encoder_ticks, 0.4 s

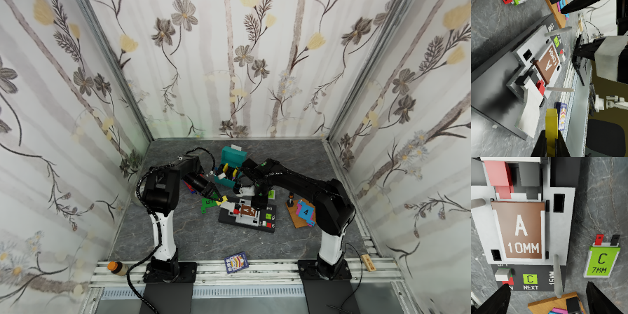R joints 43 109 88 -69 0 -36, 262 -61 106, -1 0 -100, 98 -19 -1, 76. L joints -9 120 82 -83 58 50, 270 116 113, -43 -78 -46, -42 -27 86, 10. Camera -130 52 908, 63 -1 -78, -2 -100 0
2535,3288,3049,1266,2045,1633,76,1940,3419,2980,1105,2712,2616,10

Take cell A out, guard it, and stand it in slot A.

2590,3314,3092,1256,2047,1704,77,1940,3419,2980,1105,2712,2616,3
